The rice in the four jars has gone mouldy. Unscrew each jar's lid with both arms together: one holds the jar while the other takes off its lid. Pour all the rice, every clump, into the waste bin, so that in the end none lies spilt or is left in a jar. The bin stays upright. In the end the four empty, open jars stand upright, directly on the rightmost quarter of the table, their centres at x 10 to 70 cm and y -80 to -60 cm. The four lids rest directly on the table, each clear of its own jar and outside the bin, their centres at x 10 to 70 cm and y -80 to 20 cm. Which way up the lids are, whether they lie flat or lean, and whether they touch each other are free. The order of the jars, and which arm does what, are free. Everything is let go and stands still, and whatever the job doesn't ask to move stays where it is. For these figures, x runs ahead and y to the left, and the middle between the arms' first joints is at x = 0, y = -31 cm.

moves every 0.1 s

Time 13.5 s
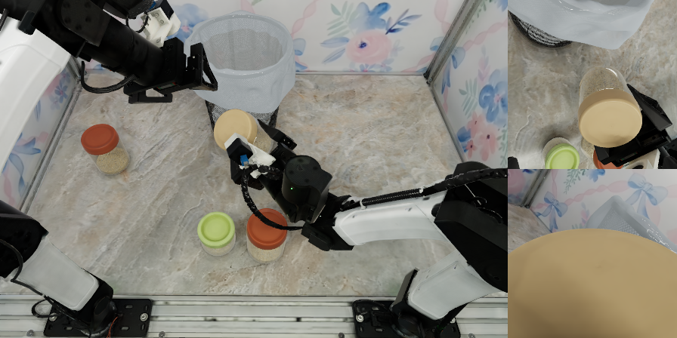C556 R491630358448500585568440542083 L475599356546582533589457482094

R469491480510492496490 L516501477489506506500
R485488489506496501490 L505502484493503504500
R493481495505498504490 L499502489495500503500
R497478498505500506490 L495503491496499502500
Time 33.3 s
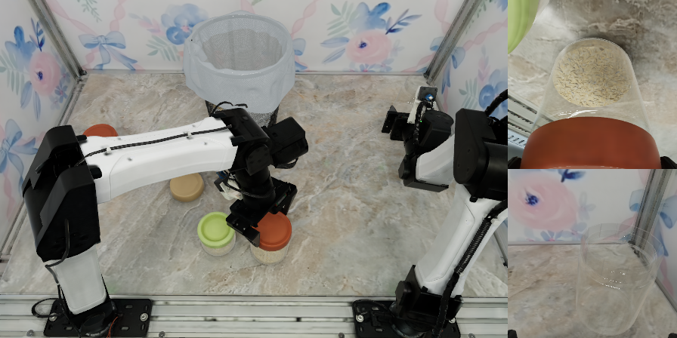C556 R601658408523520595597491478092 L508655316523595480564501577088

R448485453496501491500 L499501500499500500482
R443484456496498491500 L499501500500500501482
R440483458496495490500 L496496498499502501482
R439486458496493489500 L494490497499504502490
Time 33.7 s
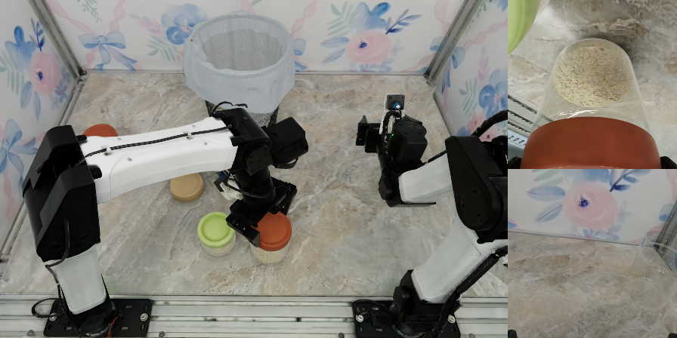C556 R578651395516520597598482488092 L508655316522595480564501576088

R442491455496492489500 L493477507503513497490
R444495453495491488500 L493465517508522492490
R446497450496489487500 L488459536516534485490
R448496450497488487500 L479459551522541480490
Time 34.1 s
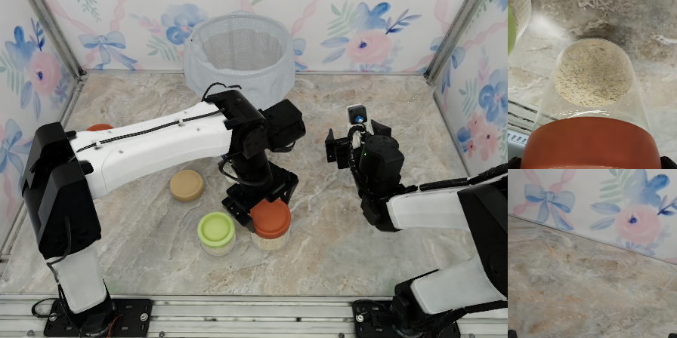C556 R554646381500519598596472506092 L506649323525595483578491562088

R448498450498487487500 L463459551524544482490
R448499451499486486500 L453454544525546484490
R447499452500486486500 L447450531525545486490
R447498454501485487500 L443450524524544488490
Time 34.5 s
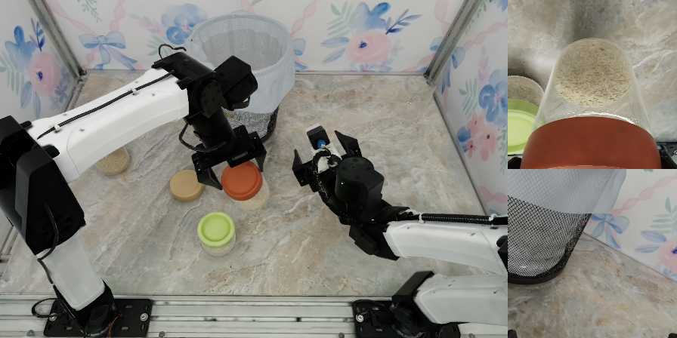C556 R530642364478518596589462527092 L490641340531595491592472528088

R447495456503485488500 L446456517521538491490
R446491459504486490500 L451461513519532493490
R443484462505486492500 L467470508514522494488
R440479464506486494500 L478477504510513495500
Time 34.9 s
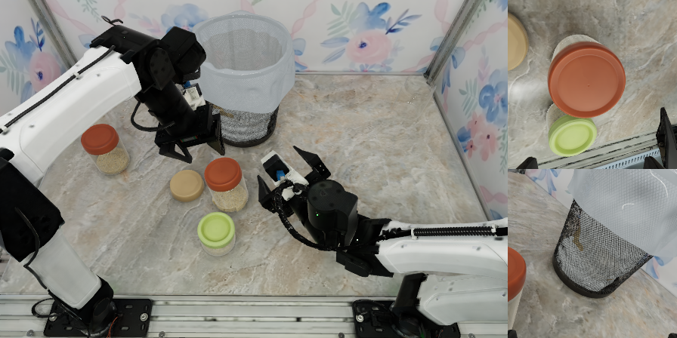C556 R508638348457516589576454545092 L475633347534594497594466501070

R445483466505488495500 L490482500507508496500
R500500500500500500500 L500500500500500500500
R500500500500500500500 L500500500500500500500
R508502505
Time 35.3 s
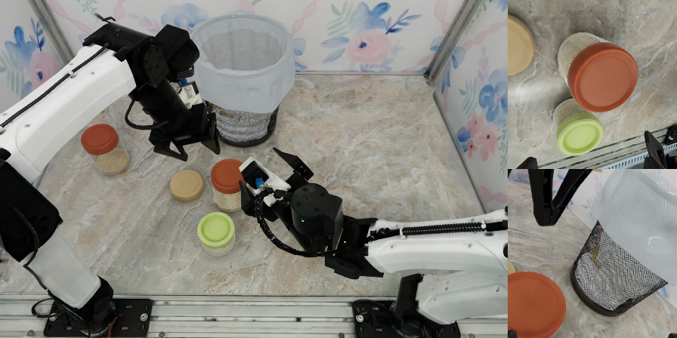C556 R500636345452516587572451549092 L473633347534594497594466499070

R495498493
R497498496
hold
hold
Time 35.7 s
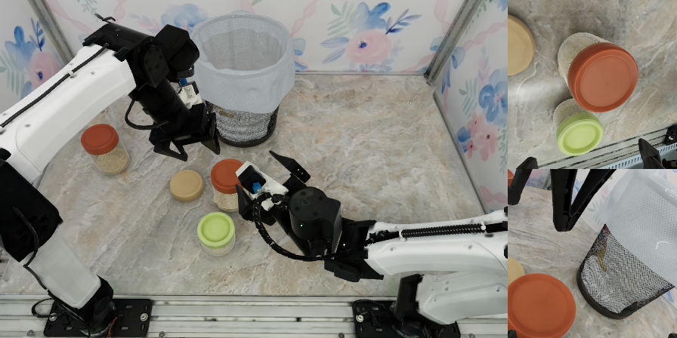C556 R499636343450516585571451550092 L473633347534594497594466499070

R497498497500496503500 L496495501501501498524
R493497494499491505500 L492491501501501496524
R494500491499483508500 L480478506504498492513
R497502488499477510500 L470465511508496488500
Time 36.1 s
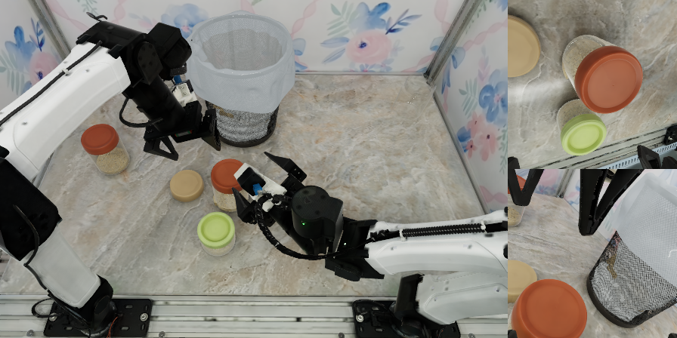C556 R497636342442515580567453557092 L469632349536593498593464501093

R504508485498474512500 L462454514513494486500
R505508480498471513500 L461446515517493486500
R505511479496470513500 L471453510516495489500
R506512480494471513500 L480464506512497492500
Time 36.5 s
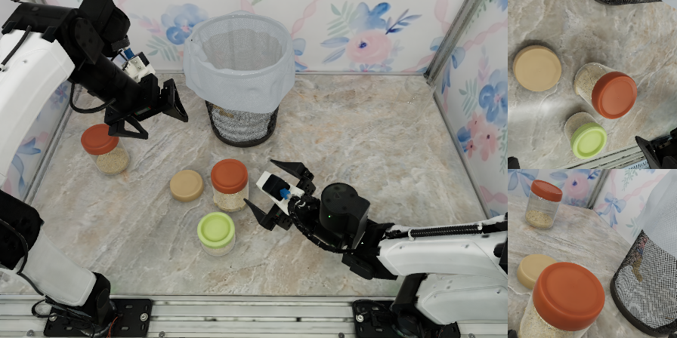C556 R501643340426514565557461573092 L456621355544589514589455507093

R504520485489473512500 L493478501507500495500
R502530489484474510500 L499485499505501496500
R500531492480474510500 L502488498504502496500
R499526493478474512500 L502488498504502497500
